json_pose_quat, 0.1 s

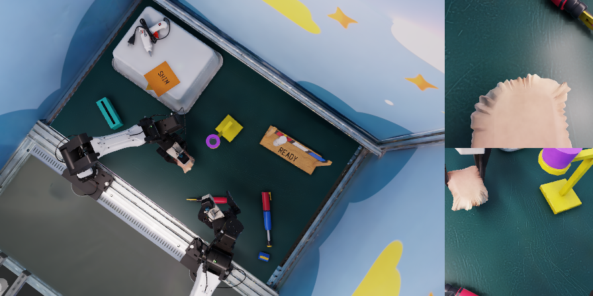R 227 -182 207, 53 58 -62, 83 -51 23, 88. L 269 28 75, -16 -64 -75, -99 14 9, 57. Camera 313 -144 1471, 6 4 -100, 58 -81 0
{"right": {"position": [0.227, -0.182, 0.207], "rotation": [0.115, -0.760, -0.480, -0.423], "gripper": 0.088}, "left": {"position": [0.269, 0.028, 0.075], "rotation": [0.295, 0.625, -0.695, 0.197], "gripper": 0.057}}

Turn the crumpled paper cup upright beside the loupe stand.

{"right": {"position": [0.227, -0.150, 0.225], "rotation": [0.088, -0.584, -0.613, -0.524]}, "left": {"position": [0.262, 0.011, 0.112], "rotation": [0.358, 0.748, -0.507, 0.234], "gripper": 0.052}}
